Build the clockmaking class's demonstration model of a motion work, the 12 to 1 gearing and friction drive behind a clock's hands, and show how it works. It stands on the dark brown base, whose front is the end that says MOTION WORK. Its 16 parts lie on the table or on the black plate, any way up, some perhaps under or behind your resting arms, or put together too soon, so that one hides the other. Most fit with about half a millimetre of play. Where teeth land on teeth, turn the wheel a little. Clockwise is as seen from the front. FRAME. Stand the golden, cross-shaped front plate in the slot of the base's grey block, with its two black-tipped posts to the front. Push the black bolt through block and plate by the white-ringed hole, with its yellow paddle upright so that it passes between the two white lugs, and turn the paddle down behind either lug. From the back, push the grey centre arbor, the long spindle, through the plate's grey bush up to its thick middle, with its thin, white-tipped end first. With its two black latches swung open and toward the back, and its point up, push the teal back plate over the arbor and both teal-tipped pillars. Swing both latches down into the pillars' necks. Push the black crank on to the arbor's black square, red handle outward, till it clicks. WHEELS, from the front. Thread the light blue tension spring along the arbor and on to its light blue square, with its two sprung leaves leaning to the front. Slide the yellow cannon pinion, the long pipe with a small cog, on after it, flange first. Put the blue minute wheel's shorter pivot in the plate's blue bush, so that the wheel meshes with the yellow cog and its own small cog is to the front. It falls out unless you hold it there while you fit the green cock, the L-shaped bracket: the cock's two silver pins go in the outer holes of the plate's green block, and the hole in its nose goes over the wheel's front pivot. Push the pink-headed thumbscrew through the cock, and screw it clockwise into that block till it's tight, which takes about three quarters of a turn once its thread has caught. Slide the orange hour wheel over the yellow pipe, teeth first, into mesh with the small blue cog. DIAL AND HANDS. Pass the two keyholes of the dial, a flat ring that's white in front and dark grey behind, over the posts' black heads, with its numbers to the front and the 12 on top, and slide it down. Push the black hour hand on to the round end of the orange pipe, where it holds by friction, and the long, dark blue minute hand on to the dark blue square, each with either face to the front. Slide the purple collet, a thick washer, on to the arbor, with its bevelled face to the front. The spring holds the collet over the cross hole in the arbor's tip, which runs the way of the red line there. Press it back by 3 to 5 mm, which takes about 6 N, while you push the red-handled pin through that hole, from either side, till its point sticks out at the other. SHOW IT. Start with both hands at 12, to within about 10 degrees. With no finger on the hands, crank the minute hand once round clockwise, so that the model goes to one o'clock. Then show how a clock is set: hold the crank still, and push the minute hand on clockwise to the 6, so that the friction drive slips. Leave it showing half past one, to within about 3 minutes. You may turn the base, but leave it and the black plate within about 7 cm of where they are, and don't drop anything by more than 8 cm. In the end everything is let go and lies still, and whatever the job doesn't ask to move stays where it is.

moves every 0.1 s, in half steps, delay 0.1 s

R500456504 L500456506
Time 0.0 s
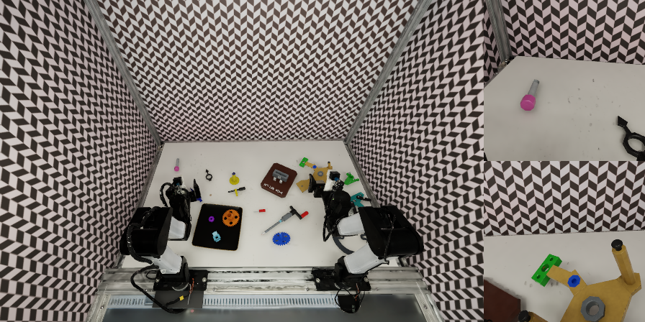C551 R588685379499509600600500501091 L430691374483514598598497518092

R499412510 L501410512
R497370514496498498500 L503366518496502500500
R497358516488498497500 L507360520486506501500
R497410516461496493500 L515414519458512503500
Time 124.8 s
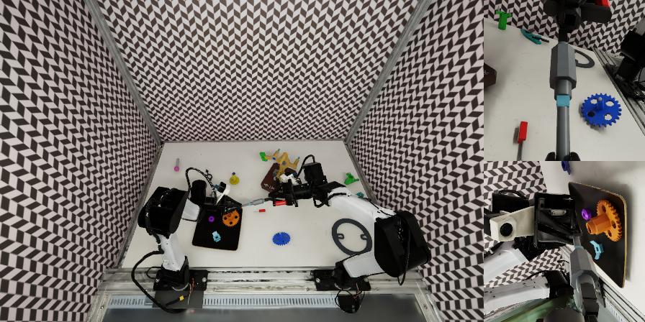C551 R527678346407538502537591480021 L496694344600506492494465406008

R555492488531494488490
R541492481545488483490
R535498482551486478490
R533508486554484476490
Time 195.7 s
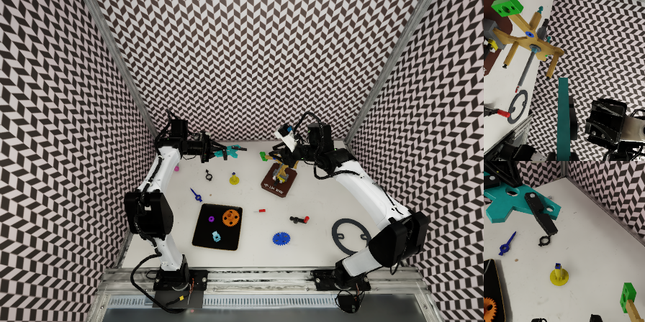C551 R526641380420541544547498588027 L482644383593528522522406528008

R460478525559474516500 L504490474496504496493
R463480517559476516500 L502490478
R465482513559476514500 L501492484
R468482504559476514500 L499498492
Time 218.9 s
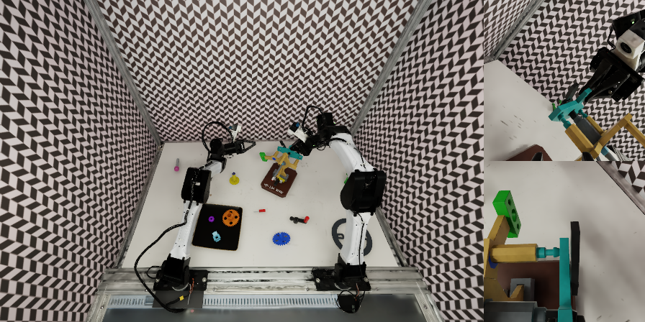C551 R556673412438570536550500587008 L514676420598483510496431428024

R483504487
R483504483
R480506477
R478506471
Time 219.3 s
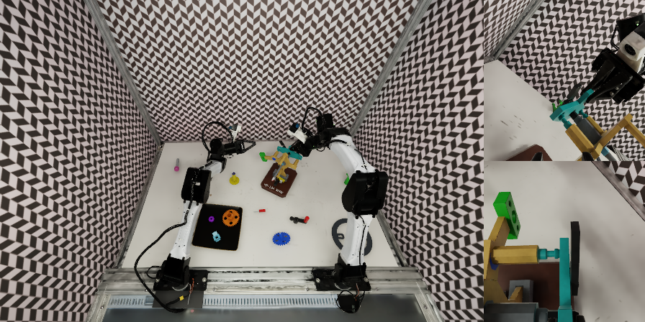C551 R556673411439569538550497586008 L514676420598483510496431428024

R478506469492498499493
R474506468488496503493
R471508464484494505493
R469508458482494507493
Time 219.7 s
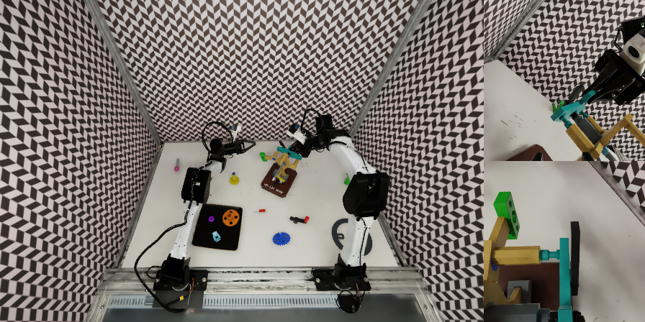C551 R555673411440569540551494586008 L514676420598483510496431428024

R469508458482494505493
R469508458482494505493
R469508460480494507493
R471508464482494505493
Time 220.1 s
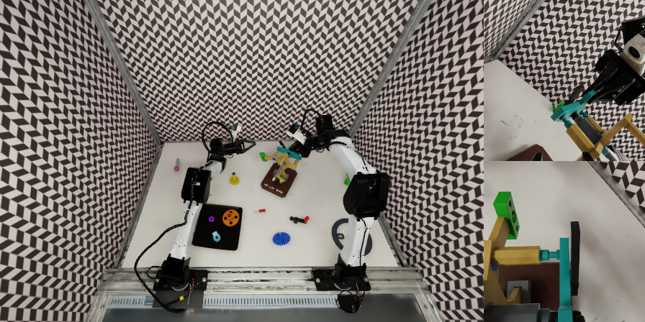C551 R555673411440569540551494586008 L514676420598483510496431428024

R476506470486496503493
R478506473488496503493
R482504479490498501493
R483504481490498501493
R483504481490498501493
R483504481490498501493
R483504481490498501493
R483504481490498501493
R483504481490498501493
R485504483492498503493
R493502492
R502502504
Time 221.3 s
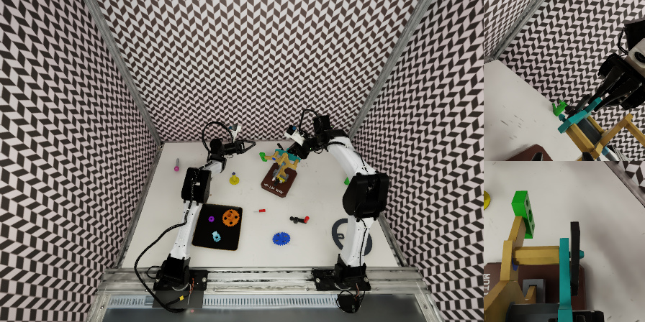C551 R553673407440571536550498587007 L514676420598483510496431428024

R502502504
R502502504
R502502504
R502502502
R502502502
R502502502
R502502502
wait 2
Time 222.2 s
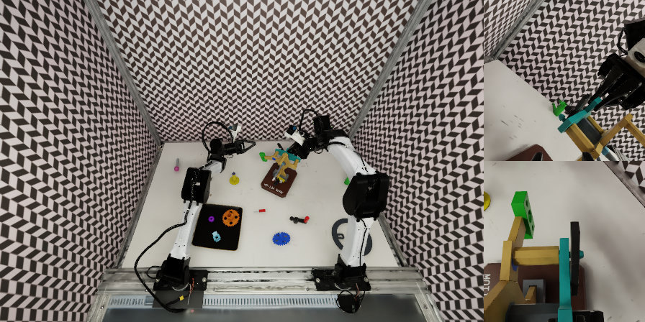C551 R553673408439571536550498586008 L514676420598483510496431428024

hold
hold
L535472510504486502476
L572444521508472503476
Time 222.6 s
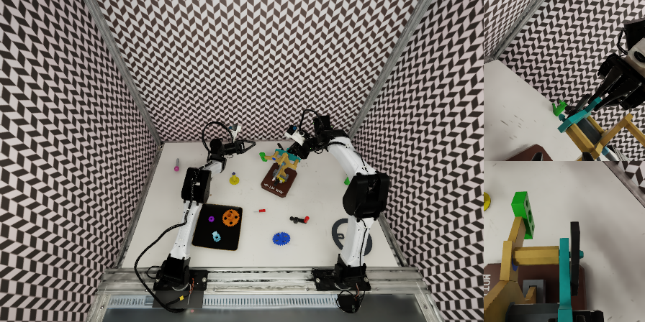C551 R553673408439571536550498586008 L514676420598483511496431427016

L594432519511462511492
L601416511515458519500
L567420509515462519500
L543440509516460527500
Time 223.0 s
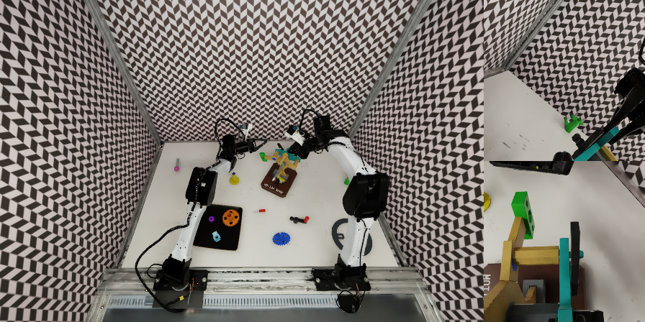C551 R553673408439571536550498586008 L532669420596487523509435424000

L535470508513458535500
L530490500511460543500
L531490486514464549500
L532490464516472553500
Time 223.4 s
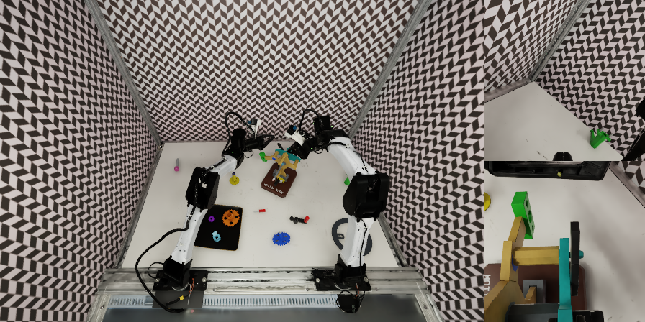C551 R553673408439571536550499586008 L537667422592499538530441425000

L523492456516476557500
L507496457516480555500
L495500462516482551500
L490504467513486545500
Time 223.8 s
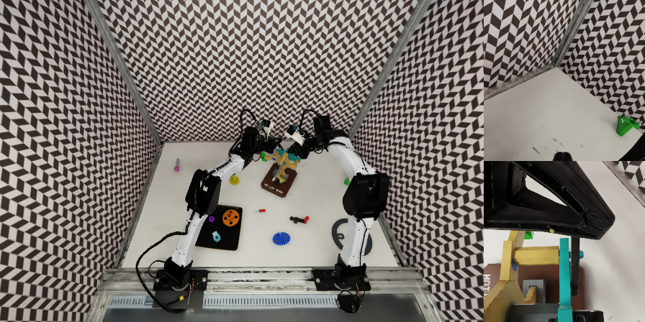C551 R553673408439571536550499586008 L544667416586518547550457425000

L484502475508490533500
L491498483506494524500
L495492488505496518500
L501486490507498516500
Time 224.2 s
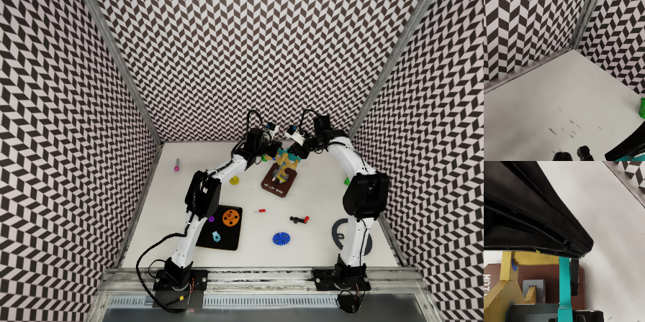C551 R553673408439571537550498586008 L544671413580531552560468426000

L507478489507500514500
L511476491509500511500
L512484493507500510500
L506496494503500508500
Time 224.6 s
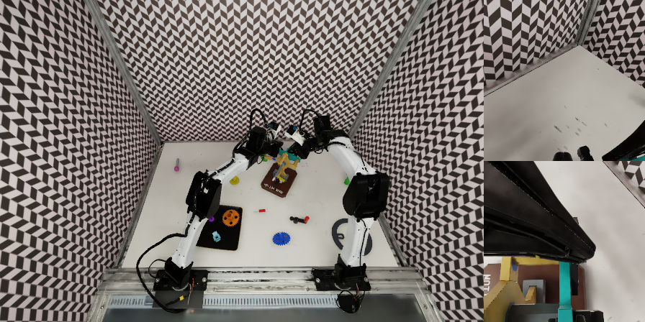C551 R553673408439571537550498586008 L545669413578533553562474426000

L502502496501500508500
L500506498
L500504498
L500504496
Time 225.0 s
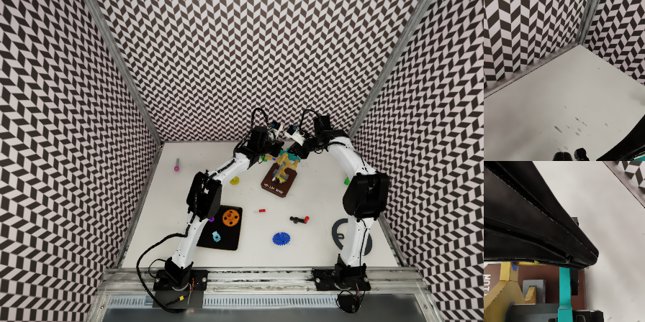C551 R553673408439571537550498586008 L545668413577534554562475426000

L500504496
L502502496
L502500496
hold
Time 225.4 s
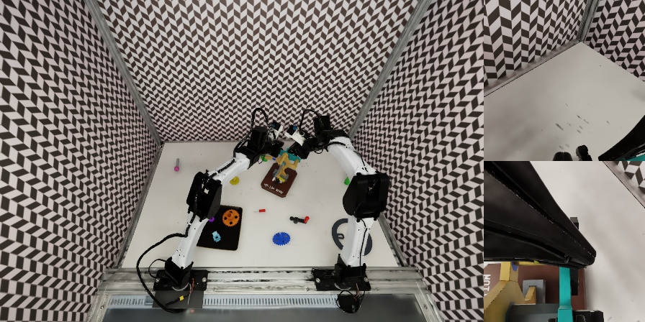C551 R553673408439571537550498586008 L545669413577535554563476426000

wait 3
L488504507
L477510514
L469518518
L463524521
L460532525
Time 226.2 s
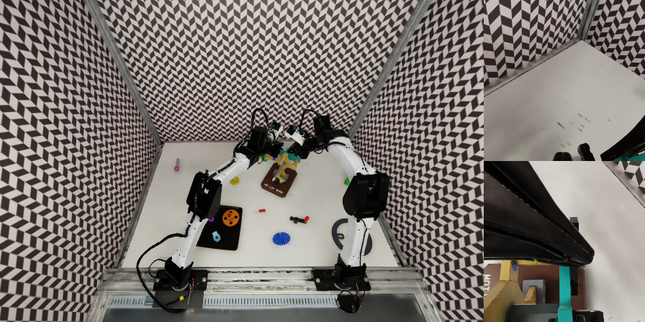C551 R553673408439571537550498586008 L544671413576536553563476426000

L466532522
L477526516
L485528511
L489528509
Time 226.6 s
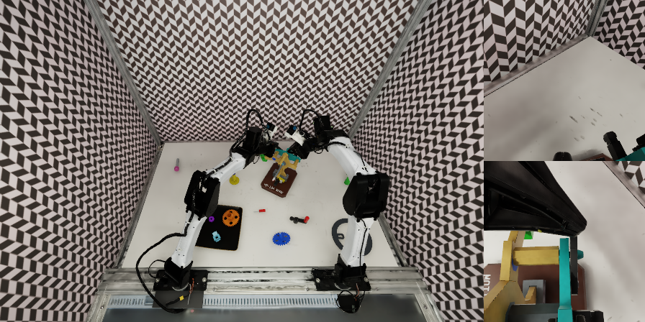C551 R553673408439571537550498586008 L540673416576536554563476426000

L487534511
L485538511
L485536511
L486536507
